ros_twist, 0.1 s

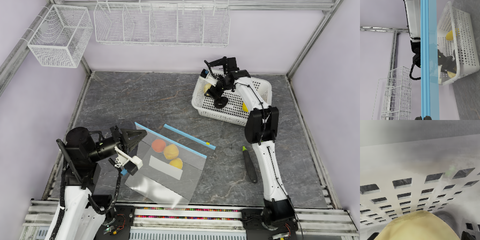R 604 -108 36, 37 48 -79, 88 -46 14, 69. L 217 160 266, 49 -87 -8, -9 4 -99, 3. Camera -87 29 845, 53 1 -85, 3 -100 0

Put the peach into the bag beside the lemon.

right_twist: {linear: {x: 0.000, y: 0.001, z: 0.111}, angular: {x: 0.05, y: -0.21, z: 0.08}}
right_gripper: {position: 0.064}
left_twist: {linear: {x: 0.000, y: 0.000, z: 0.000}, angular: {x: 0.00, y: 0.00, z: 0.00}}
left_gripper: {position: 0.000}
